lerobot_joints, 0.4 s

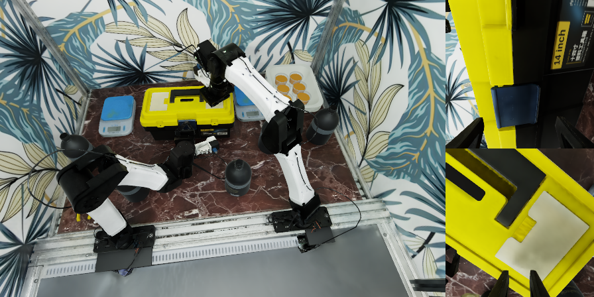R joints 33 126 137 -84 1 0, 401 -43 207, 24 15 -96, 55 -84 0, 20. L joints -54 97 33 48 -49 78, 333 66 134, 98 -7 -20, -20 1 -98, 74. Camera -181 -28 852, 51 -4 -86, -10 -99 -2
{"right_j1.pos": 32.9, "right_j2.pos": 125.9, "right_j3.pos": 137.1, "right_j4.pos": -83.8, "right_j5.pos": 1.4, "right_j6.pos": 0.1, "right_grip.pos": 23, "left_j1.pos": -53.9, "left_j2.pos": 96.6, "left_j3.pos": 32.6, "left_j4.pos": 48.2, "left_j5.pos": -48.6, "left_j6.pos": 77.9, "left_grip.pos": 83}

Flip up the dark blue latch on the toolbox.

{"right_j1.pos": 32.6, "right_j2.pos": 125.1, "right_j3.pos": 133.9, "right_j4.pos": -80.6, "right_j5.pos": 1.2, "right_j6.pos": -0.2, "right_grip.pos": 22, "left_j1.pos": -52.2, "left_j2.pos": 97.8, "left_j3.pos": 33.9, "left_j4.pos": 48.4, "left_j5.pos": -46.8, "left_j6.pos": 78.5, "left_grip.pos": 81}
